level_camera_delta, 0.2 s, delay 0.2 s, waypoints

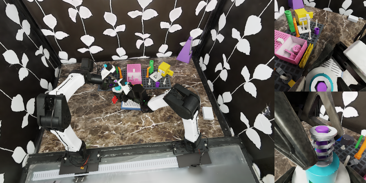R -126 747 511, -79 21 57, 59 1 81, 75. L -139 689 520, 85 49 20, 31 -15 -94, 47. Camera 880, -1 84 55, 100 1 0

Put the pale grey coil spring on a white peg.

R500500500500499500459 L499493500500499500454
